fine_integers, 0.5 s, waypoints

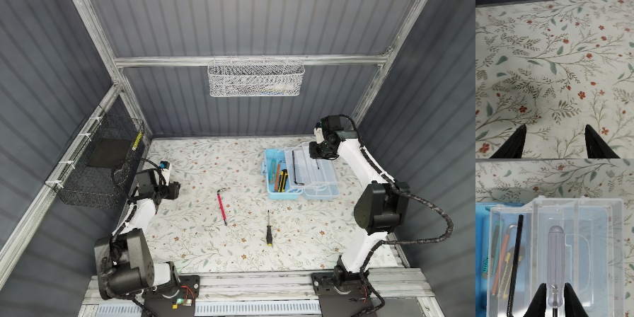R 467 -287 181, 49 0 -87, -2 -100 -1, 15. L 367 346 111, 71 -12 -69, -15 -99 2, 56. Camera -122 54 884, 63 0 -77, -2 -100 -2
46735,-28674,18099,-30340,369,-7854,1479,36732,34626,11073,28140,-2032,12047,5631

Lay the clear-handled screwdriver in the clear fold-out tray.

46763,-28684,15791,-30408,409,-7865,0,36818,34614,11141,28256,-1991,11946,5668
